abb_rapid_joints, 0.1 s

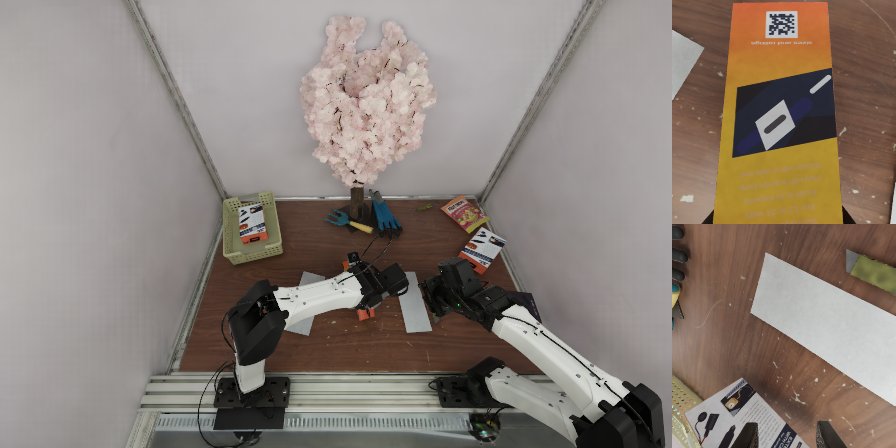R joints 27 56 41 -39 0 94, 239 -185 138, 51 25 -82, -76 -31 -57, 35. L joints -63 105 82 -54 -28 -75, 252 2 118, 50 6 -87, 25 -97 8, 50. Camera -120 59 887, 64 2 -77, 0 -100 -2
T_ROB_R: MoveAbsJ [26.8,55.9,40.9,-39.4,0.2,93.7], vmax, fine, tool0;
T_ROB_R: g_MoveTo 34.8;
T_ROB_L: MoveAbsJ [-62.7,105.4,82.2,-54.5,-28.1,-74.7], vmax, fine, tool0;
T_ROB_L: g_MoveTo 50.0;

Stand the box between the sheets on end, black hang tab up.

T_ROB_R: MoveAbsJ [28.5,60.0,43.7,-47.9,0.4,97.3], vmax, fine, tool0;
T_ROB_R: g_MoveTo 34.7;
T_ROB_L: MoveAbsJ [-57.1,103.0,88.5,-62.0,-15.2,-77.6], vmax, fine, tool0;
T_ROB_L: g_MoveTo 47.4;
